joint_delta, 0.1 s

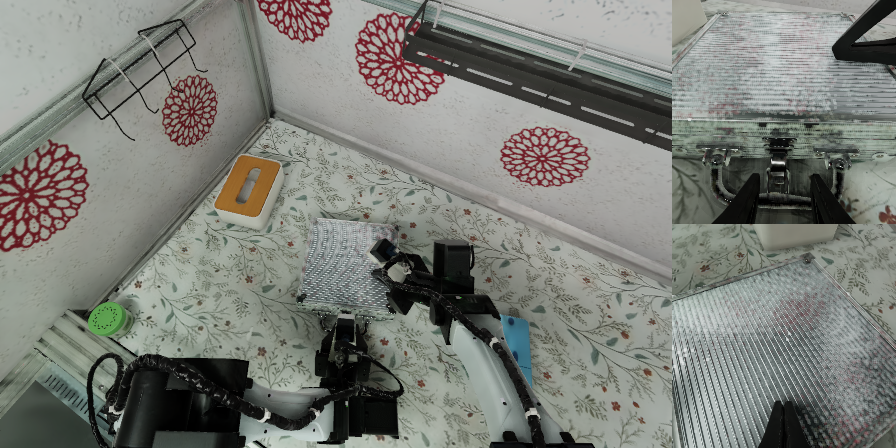R joints 28 130 94 -19 -40 -41, 424 54 76, 9 78 -62, 99 -11 1, 0. L joints -61 122 62 -21 -65 -80, 302 62 29, 84 36 -41, 40 -92 0, 38. Camera 154 -3 764, 42 24 -87, 49 -87 -1

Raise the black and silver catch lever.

R502510501482517503500 L507500490513508513501
